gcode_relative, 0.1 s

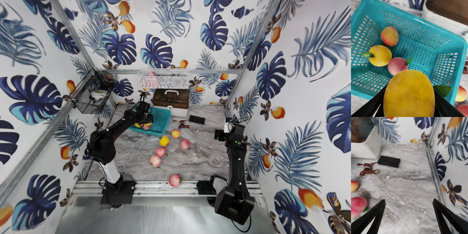R 299 -379 206, 75 -5 -66, -7 -100 -1, 93. L 438 162 157, 50 -1 -86, 14 -99 9, 67. Camera -126 -63 895, 63 1 -78, 0 -100 0

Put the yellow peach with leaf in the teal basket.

T1 G91 G1 X0.0 Y0.0 Z0.0 A0.0 B0.0 C0.0 S93.4
T2 G91 G1 X23.8 Y2.9 Z-12.6 A-1.0 B1.4 C0.4 S27.0
